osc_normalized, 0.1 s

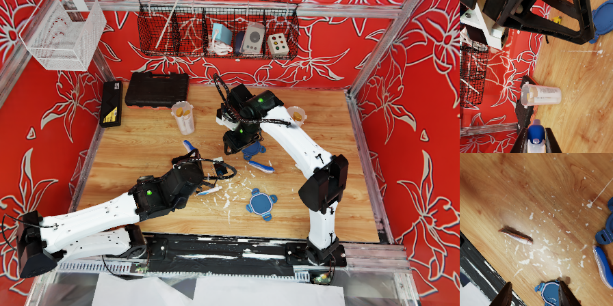R 296 -9 192, -5 36 -93, 65 -70 -30, 44. L 251 104 228, 92 -14 -37, -39 -25 -89, 15. Camera -112 -10 908, 48 1 -88, 4 -100 1

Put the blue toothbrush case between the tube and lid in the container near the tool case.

[-0.018, 0.009, -0.012, 0.009, -0.024, 0.072, 0.05, 0.031, 0.043, 0.041, -0.060, 0.024, 0.048, 1.00]
